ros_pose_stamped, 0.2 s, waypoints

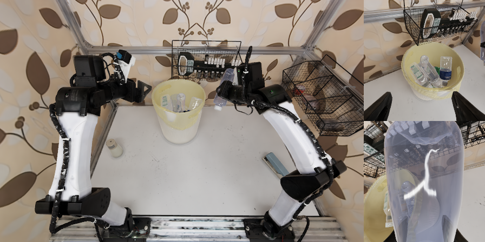R 461 -109 372, 78 27 -56, -2 -89 -45, 43. L 399 223 451, 77 -46 -44, -48 -87 7, 80. Camera -57 63 802, 63 1 -77, 1 -100 0
right_pose: {position: {x: 0.4606, y: -0.1093, z: 0.3715}, orientation: {x: -0.876, y: 0.112, z: -0.421, w: 0.206}}
right_gripper: {position: 0.0428}
left_pose: {position: {x: 0.3989, y: 0.2230, z: 0.4507}, orientation: {x: 0.826, y: -0.195, z: 0.504, w: 0.159}}
left_gripper: {position: 0.0804}

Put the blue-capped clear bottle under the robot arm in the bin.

right_pose: {position: {x: 0.4975, y: -0.0419, z: 0.4217}, orientation: {x: -0.820, y: -0.043, z: -0.527, w: 0.220}}
right_gripper: {position: 0.0260}
left_pose: {position: {x: 0.3549, y: 0.2448, z: 0.4493}, orientation: {x: 0.811, y: -0.244, z: 0.504, w: 0.170}}
